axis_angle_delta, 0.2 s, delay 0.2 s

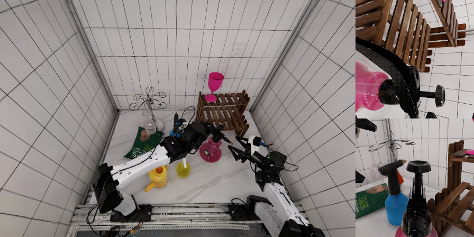R 269 -220 257, 70 71 4, 71 -70 -6, 75. L 300 -58 310, 70 -55 -45, 20 -45 87, 93. Camera -117 84 894, 65 -2 -76, -1 -100 2

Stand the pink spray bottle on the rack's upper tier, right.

right position: 0.9 0.9 -0.1; rotation: -0.51 0.46 -0.72 0.6; gripper: 7.4
left rotation: -0.99 -0.13 0.04 0.1; gripper: 9.3
